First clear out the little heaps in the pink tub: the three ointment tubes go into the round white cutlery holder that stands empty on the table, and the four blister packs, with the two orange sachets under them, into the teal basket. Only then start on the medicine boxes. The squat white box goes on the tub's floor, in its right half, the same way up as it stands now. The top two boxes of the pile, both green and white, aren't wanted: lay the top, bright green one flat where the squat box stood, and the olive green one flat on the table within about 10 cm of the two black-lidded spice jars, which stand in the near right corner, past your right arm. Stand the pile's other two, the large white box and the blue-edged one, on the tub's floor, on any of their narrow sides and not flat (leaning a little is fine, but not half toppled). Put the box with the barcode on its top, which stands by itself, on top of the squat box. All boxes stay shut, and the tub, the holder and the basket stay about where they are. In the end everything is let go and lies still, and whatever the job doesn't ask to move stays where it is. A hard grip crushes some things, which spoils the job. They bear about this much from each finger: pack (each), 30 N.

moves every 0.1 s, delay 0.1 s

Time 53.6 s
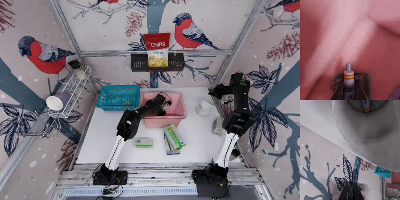C549 R614671411457574552436515425004 L527717397539587530553506416015

L482484474493515506500
L479483472491518506500
L477483473491519507500
L477482473490519507500
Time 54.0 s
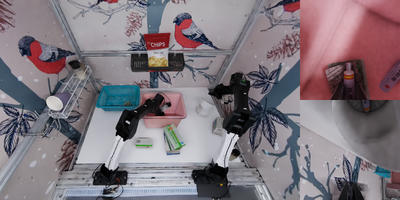C549 R614671411457574552436515425004 L523716392537590521543503410015

L478482473491519507500
L480482474491520506500
L482483476491520506500
L483485477491520505500
